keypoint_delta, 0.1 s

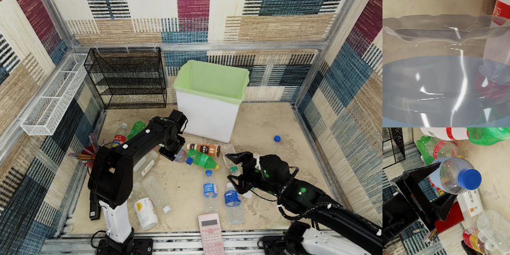R 128 653 343, -65 45 61, 12 85 -50, 87. L -85 764 474, 6 98 19, 52 -19 83, 54. Camera 868, -1 78 63, 100 2 0

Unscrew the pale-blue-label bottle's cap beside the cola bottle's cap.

R484506492488479492471486483 L487472480534482506550498518
